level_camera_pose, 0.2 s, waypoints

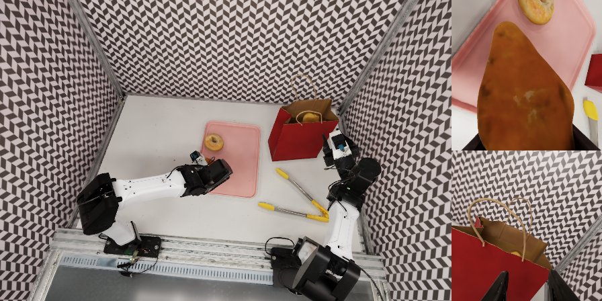R 353 661 452, -17 0 99, 87 -46 15, 42. L -28 855 391, 22 82 53, 80 -46 39, 65. Camera 975, 1 86 51, 100 -1 0
R588665363483500599587454515042 L493714348522582553580454539065

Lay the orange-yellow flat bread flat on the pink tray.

R579667359474514596592474529042 L497705347548569555565430530030
